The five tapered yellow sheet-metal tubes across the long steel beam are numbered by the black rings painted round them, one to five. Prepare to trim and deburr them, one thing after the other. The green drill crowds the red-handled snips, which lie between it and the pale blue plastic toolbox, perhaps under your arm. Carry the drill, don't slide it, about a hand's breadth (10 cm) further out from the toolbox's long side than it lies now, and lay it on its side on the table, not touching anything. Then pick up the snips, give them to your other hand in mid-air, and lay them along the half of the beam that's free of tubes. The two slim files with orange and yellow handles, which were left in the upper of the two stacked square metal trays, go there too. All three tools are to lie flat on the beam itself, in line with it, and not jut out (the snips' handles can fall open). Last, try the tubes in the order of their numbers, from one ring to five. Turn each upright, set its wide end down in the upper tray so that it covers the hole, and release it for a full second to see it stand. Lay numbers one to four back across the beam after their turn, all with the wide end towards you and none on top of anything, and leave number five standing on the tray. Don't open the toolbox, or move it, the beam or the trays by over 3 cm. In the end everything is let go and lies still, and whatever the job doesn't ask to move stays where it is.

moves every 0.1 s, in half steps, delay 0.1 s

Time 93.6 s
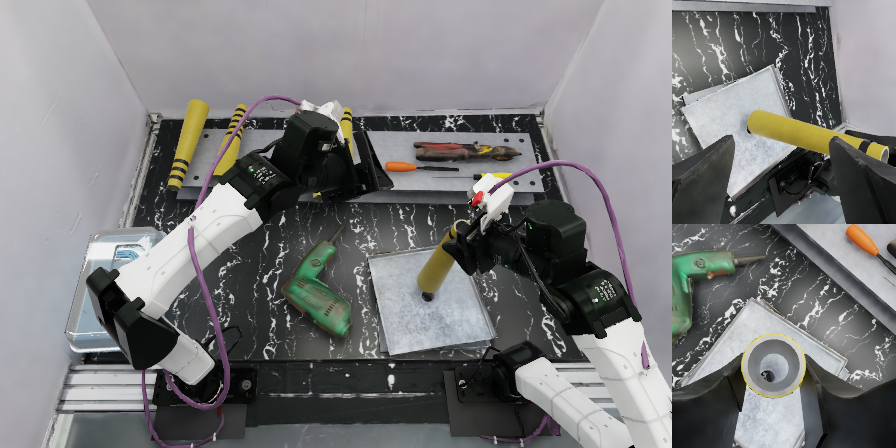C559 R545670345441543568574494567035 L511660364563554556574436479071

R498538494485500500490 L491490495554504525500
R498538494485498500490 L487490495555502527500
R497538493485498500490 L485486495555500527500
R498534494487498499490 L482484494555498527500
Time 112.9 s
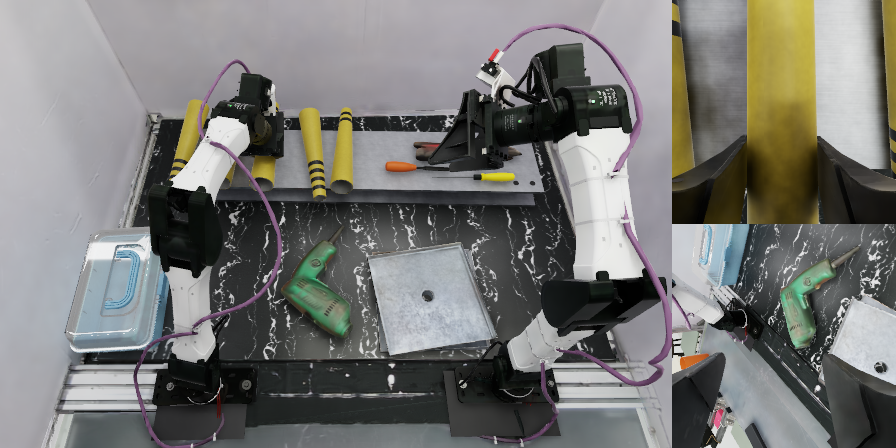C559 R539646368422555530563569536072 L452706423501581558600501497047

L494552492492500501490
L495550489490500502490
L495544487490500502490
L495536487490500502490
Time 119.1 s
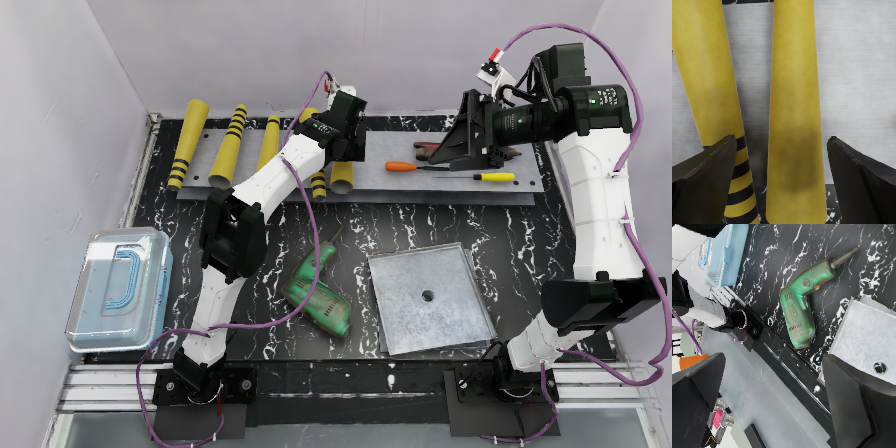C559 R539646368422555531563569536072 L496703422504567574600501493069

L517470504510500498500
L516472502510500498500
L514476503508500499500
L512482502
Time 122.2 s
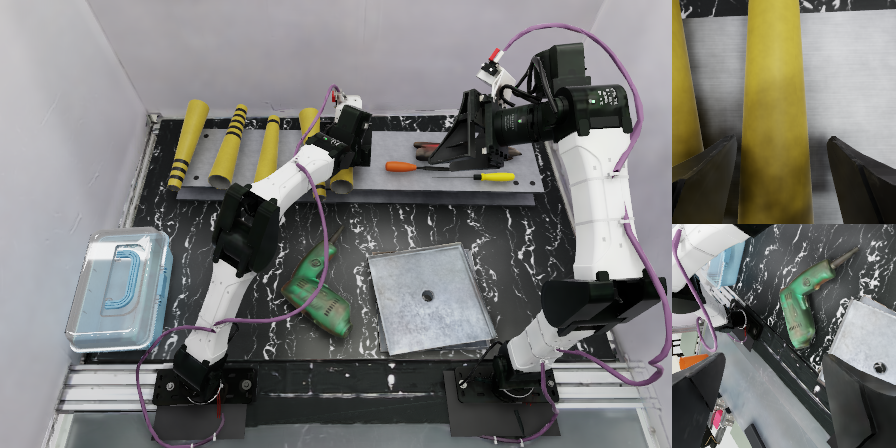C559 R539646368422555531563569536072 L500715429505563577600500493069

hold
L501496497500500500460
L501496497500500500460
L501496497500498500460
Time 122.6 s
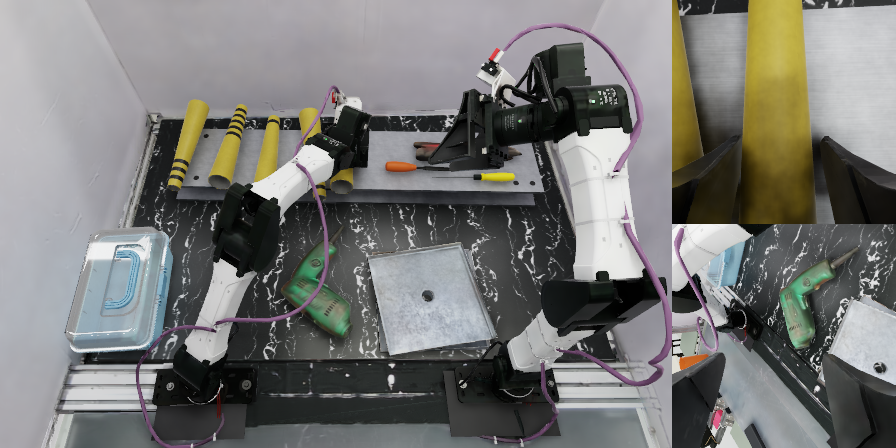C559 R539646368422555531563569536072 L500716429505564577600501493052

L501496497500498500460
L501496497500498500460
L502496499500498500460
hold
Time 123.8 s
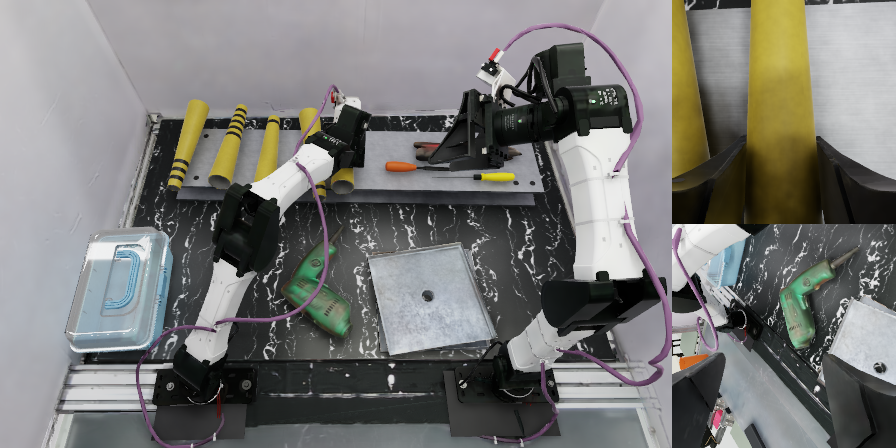C559 R539646368422555531563569536072 L499716428503566575600502494047

L501384465507502495490
L510364466512502493490
L512352467516504491490
L514344462516504491490
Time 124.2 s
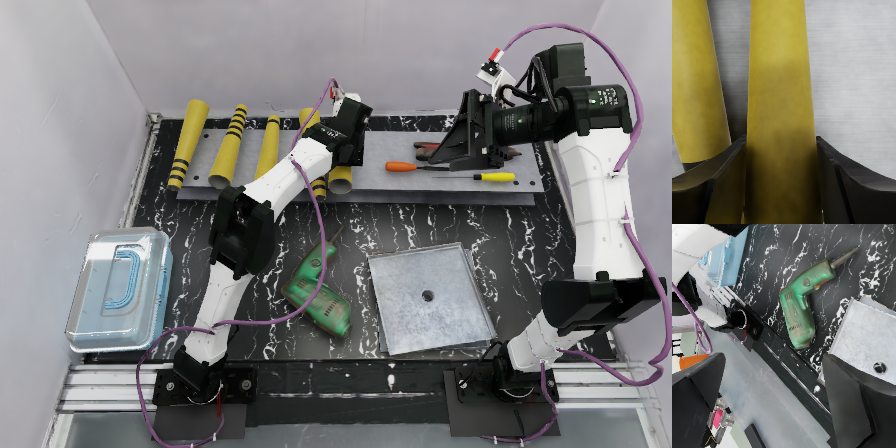C559 R539646368422555531563569536072 L498707423502568573600504494047

L513364469516504491490
L529370464524510490490
L542378461532516489490
L548392459532518489490
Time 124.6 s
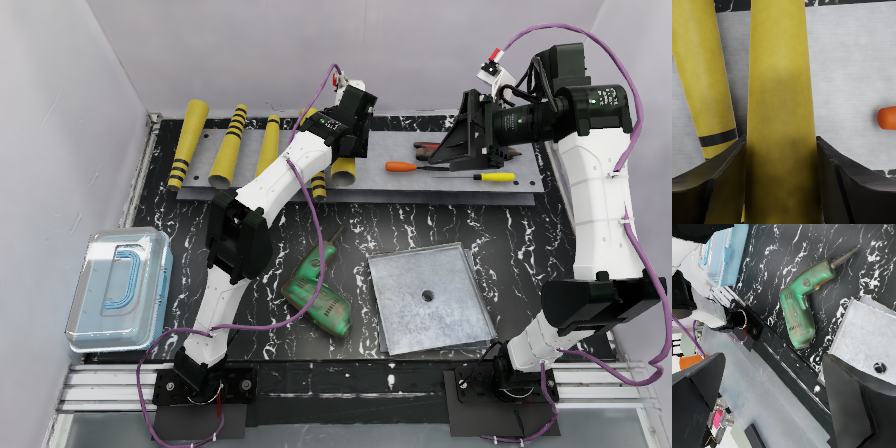C559 R539646368422555531563569536072 L500696420504566575600503492047

L563392454542526487490
L571390458551530483490
L555404471547524483490
L553396467553524480490
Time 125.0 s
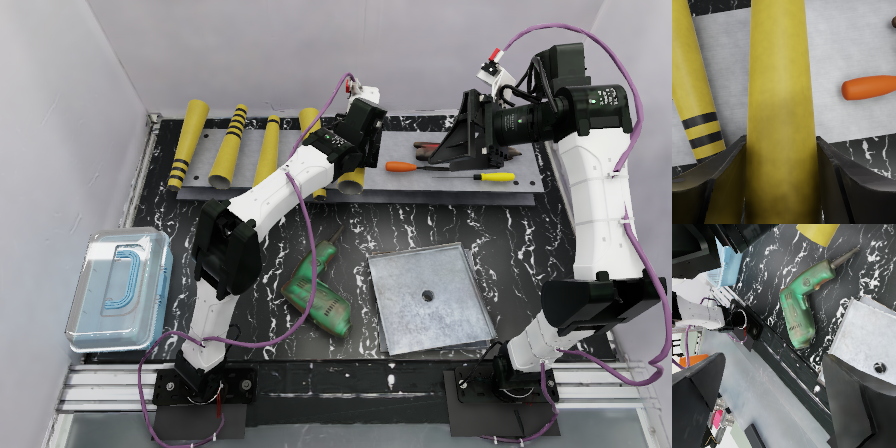C559 R539646368422555531563569536072 L507691411514559580598503481047

L556386464557524476490
L543398467550520479490
L543388452553522476490
L540380445558524472490
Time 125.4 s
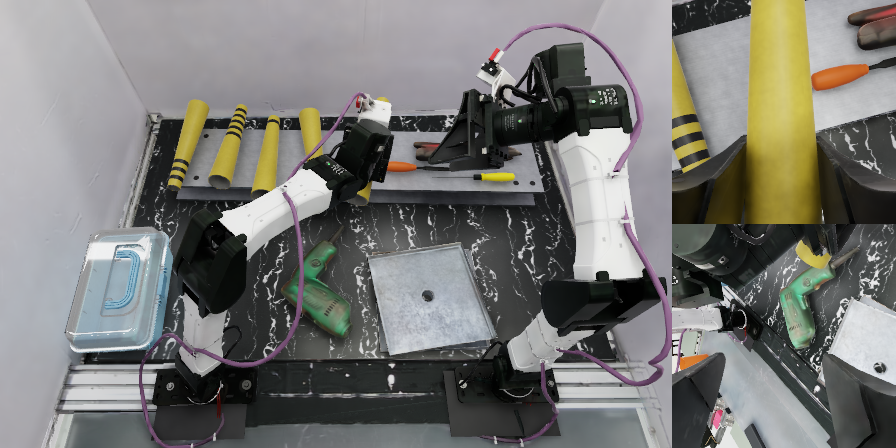C559 R539646368422555531563569536072 L513688404524547585596504471047

L526396448552520474490
R492504508 L522392439554520473490
R485506515 L523386434557520470490
R482508518 L512398434551518472490
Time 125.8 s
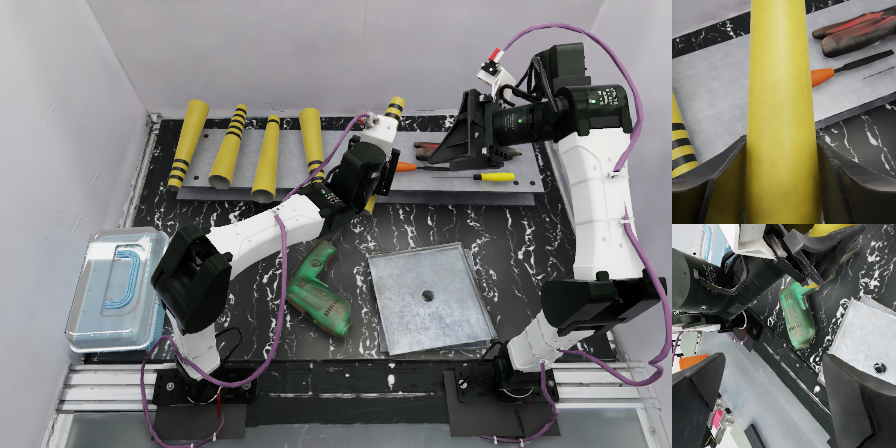C559 R539646369422555531563569536072 L516684395535532588592505462047

R475514530 L505398429549518471490
R470518536 L500396437548514469490
R467522542 L494404440544512471490
R471522540 L495410446541512472490
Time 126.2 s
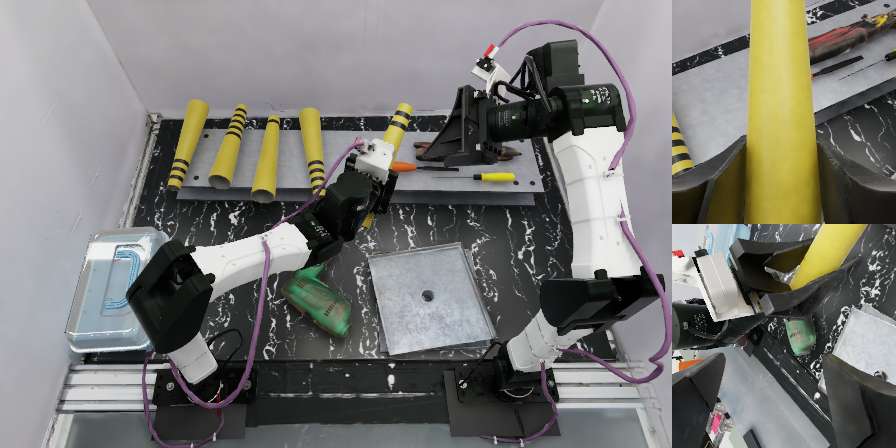C559 R537646371422554531562569537072 L516680385543517589589506456047

R477516533 L498416458535510475490
R480510525 L494424464532508478490
R483506522 L493430468528508480490
R483508522 L493436466525508481490
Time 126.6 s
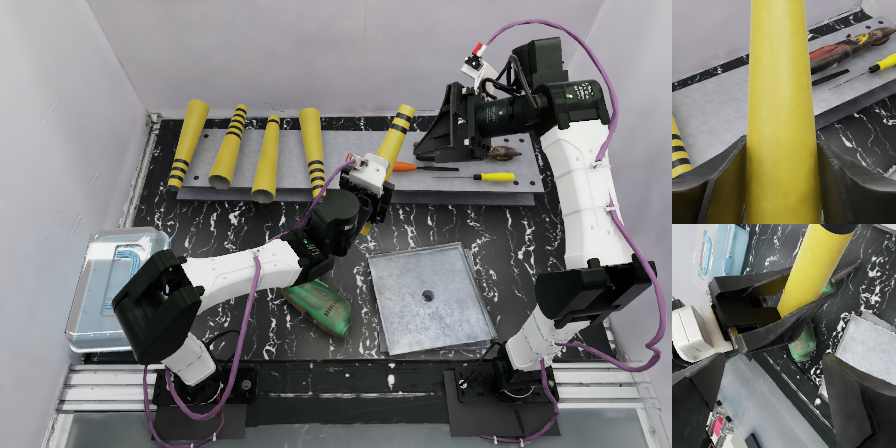C559 R534648375422554531563569536072 L515677380547506588588506453047

R485510521 L493438466523508482490
R484512519 L493438468523508482490
R485512517 L494442466523508482490
R485510517 L494444470521508483490
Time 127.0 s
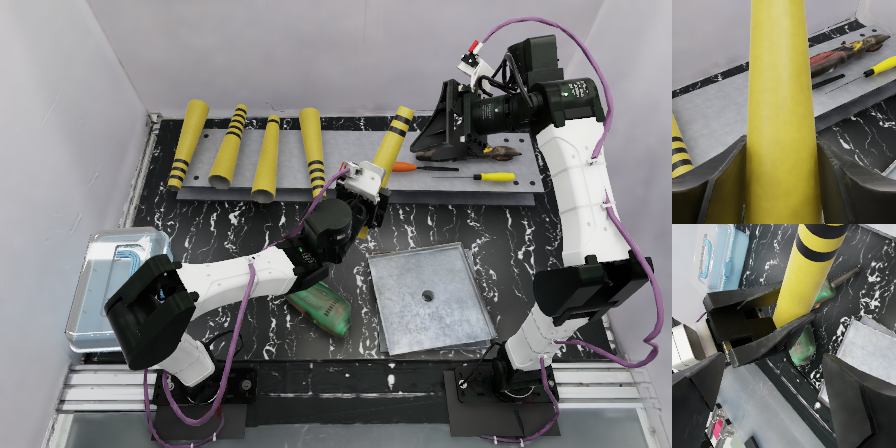C559 R533649377422554531563569536072 L514675377548501588588506452047

R488510514 L496446474517506484490
R490510513 L498446479515506485490
R491510510 L499448483515506485490
R491510510 L499450483514506488490
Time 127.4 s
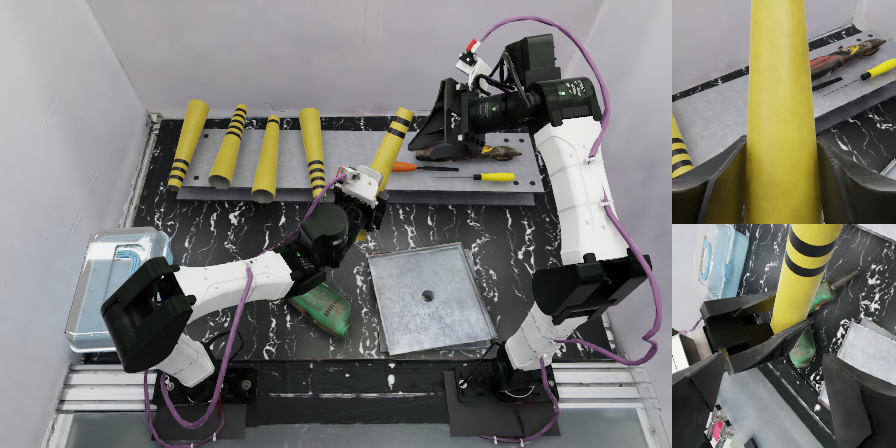C559 R532649377422554532563569536072 L513674376548498587587506452047

R492510508 L499452483514506488490
R492510508 L499454483514506488490
R492510508 L500456485512504488490
R496506506 L501466491511504489490
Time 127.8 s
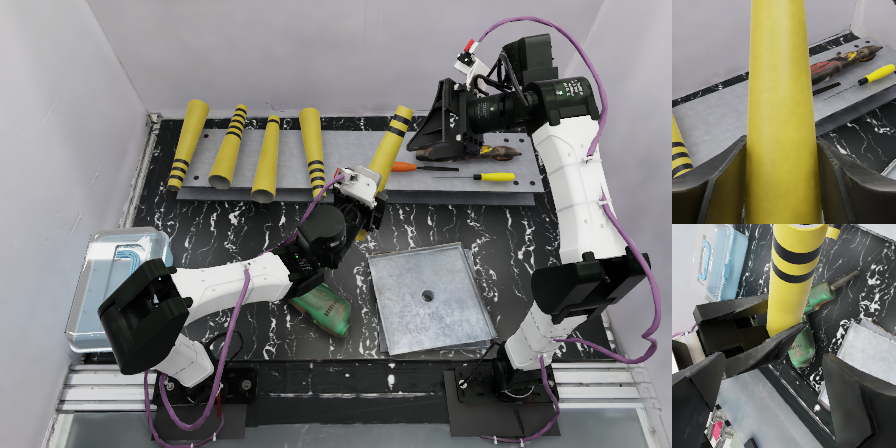C559 R532649378422555531563569536072 L513672375549495587587506451047

R499502503 L503480497506502493490
L502496499
L503504501
L503508501
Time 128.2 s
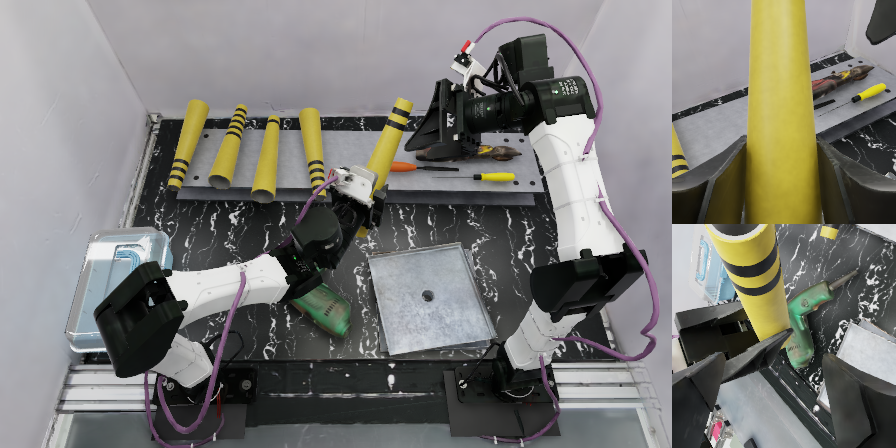C559 R531650379422555531563569536072 L513667374549489586587504451047

L503508501
L503508501
L503508501
L501508502
L501508502
L501508502
L501508502
R477502518 L501508502
R454506536502498499500 L501508502
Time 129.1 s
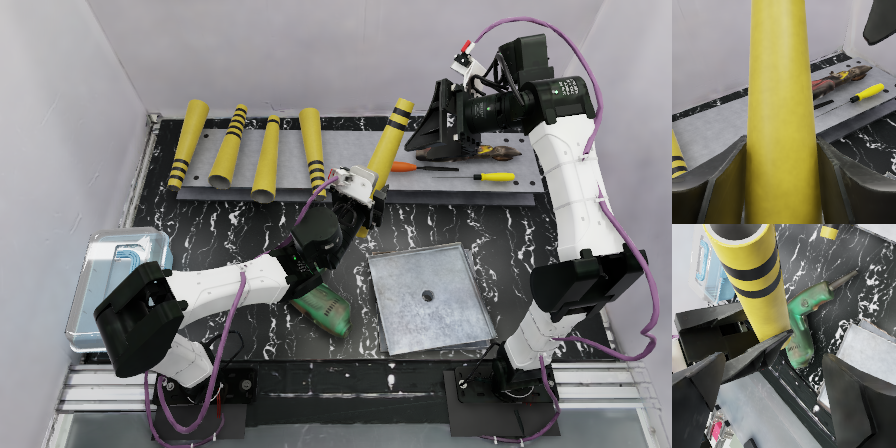C559 R531650379422555531563569536072 L513667374550489586587504450047

R451508540 L501508502
R448518547 L501508502
R455524549 L500506500
R462516544 L500506500
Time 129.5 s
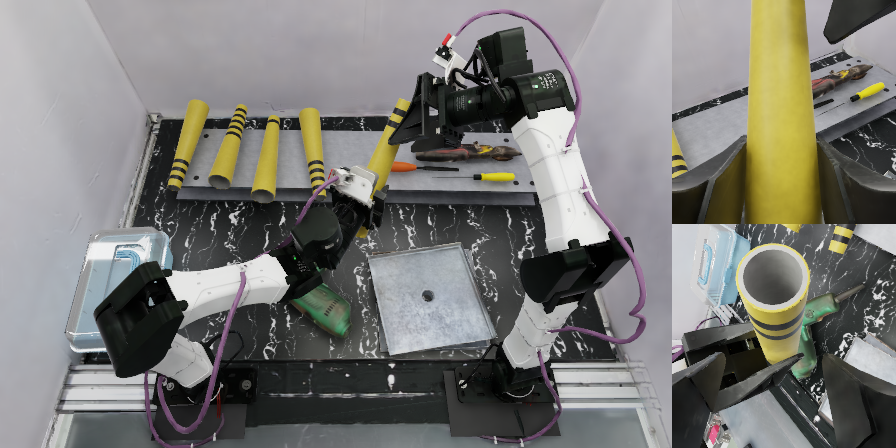C559 R524650383422555530562568538072 L513668374550489586587504450047

R465514536 L500504500
R480512525
R492510516
R498508512
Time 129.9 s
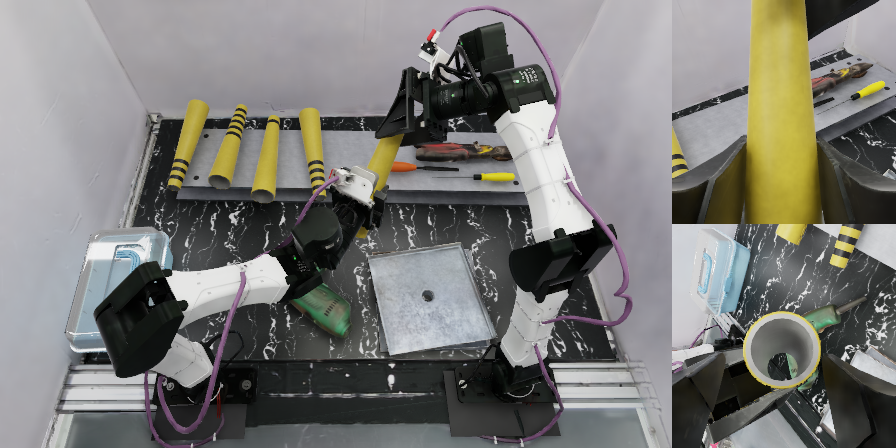C559 R519651387422555530562568538072 L513668374550490586587504450047

R499508509
R499508507
R499508507
R499508507
R499508507
R500506504499500498460
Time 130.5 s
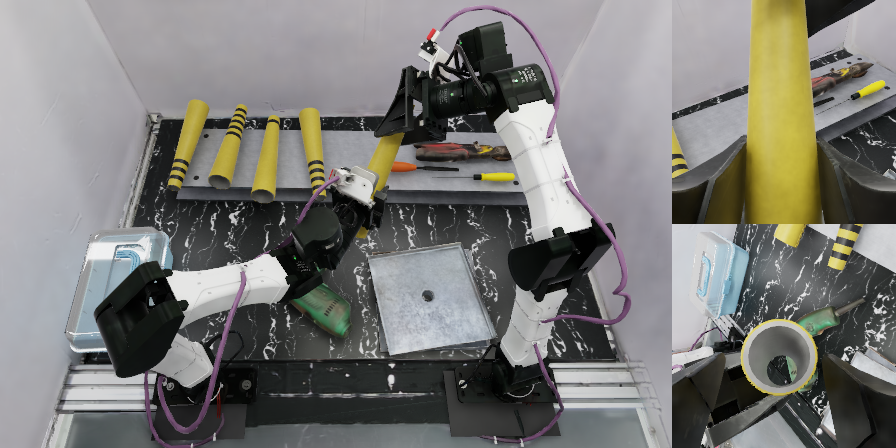C559 R519652388422555531563568537072 L513668374550490586587504450047

R499502503501500497460
R499498498502500499460
R498498494500498500463
R500498494500498500464
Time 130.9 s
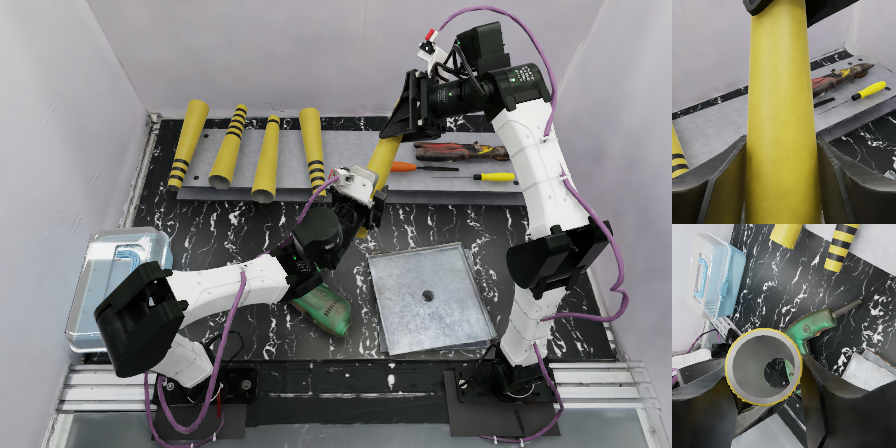C559 R519653389423556531564568536037 L513668374549490586587504451047

R500498496500498500464
R500498496
R500498496
R500498496
R500498496
R500498496 L500502500500500500527
R498498496 L500502500500500500527
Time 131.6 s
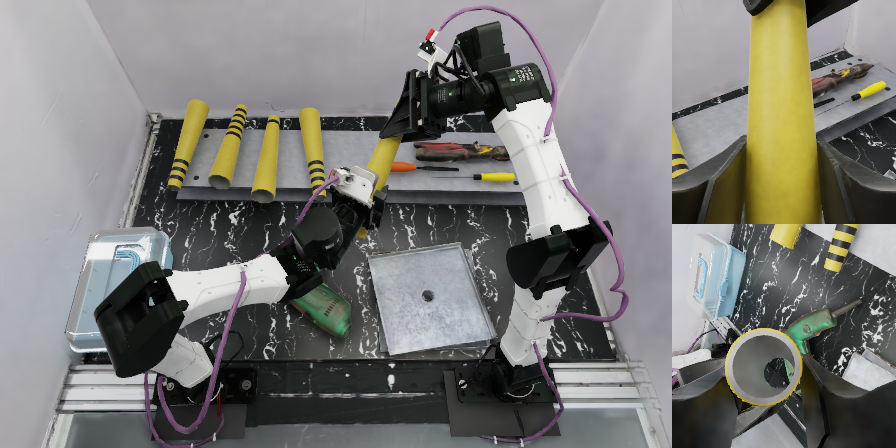C559 R519652389423556531564568536037 L513668374549489586587504451047

R498498496 L500502500500500500526
L500502500500500500505
hold
hold
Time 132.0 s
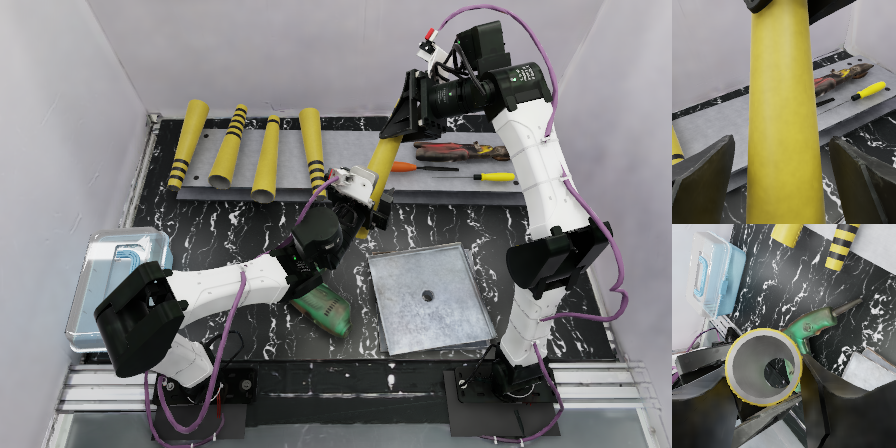C559 R519652388423556531564567537037 L513668374549490586587504451072

hold
L494486490
L486472478
L477452460
L464430445
L456420440
R505502491504498500490 L450430436497496503500
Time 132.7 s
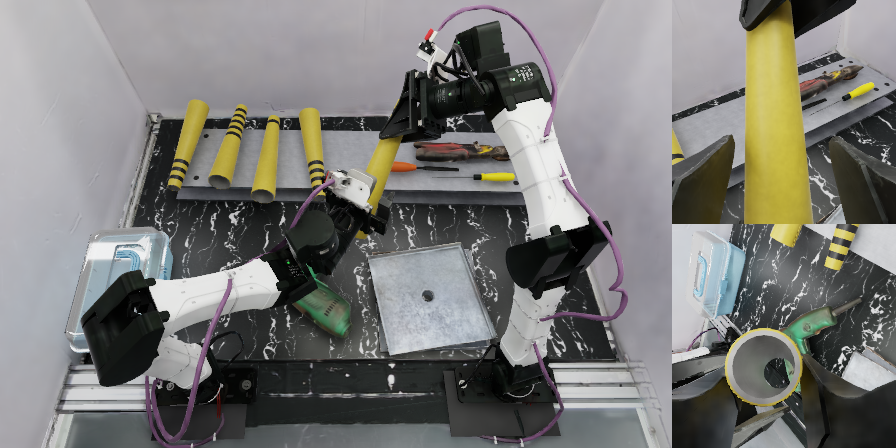C559 R519652389423556531564567537037 L512662368552488585586503448072

R512506482510498498490 L451448434492494508500
R515508479513496495490 L457462438489494511500
R530500453529492492490 L459470448489494511500
R543486437547488489490 L458476461490492508500
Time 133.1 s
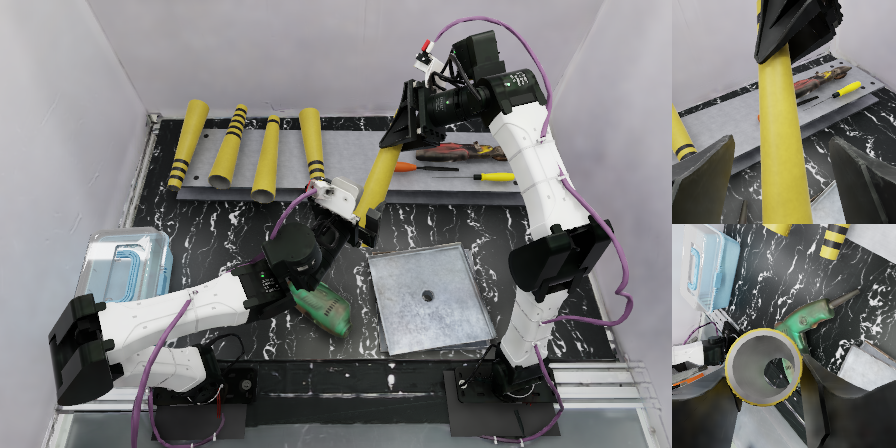C559 R519657387424558528564567536037 L506654357553490584585503447072

R556490421557486485490 L467486477492492506500
R559486424565486484490 L476488488495494504500
R548488459555490486490 L484486498496494502500
R549504467552492485490 L487484501
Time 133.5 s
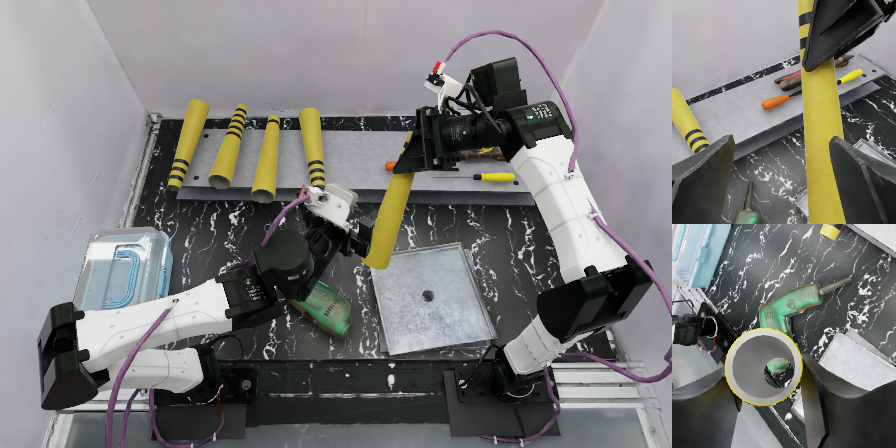C559 R526657371423555533562554556037 L503654353552495585585505448072

R551518470551494481490 L489478500
R546528475541496483490 L489476500
R549520462544498482490 L491476499
R550514460549498482490 L493482499
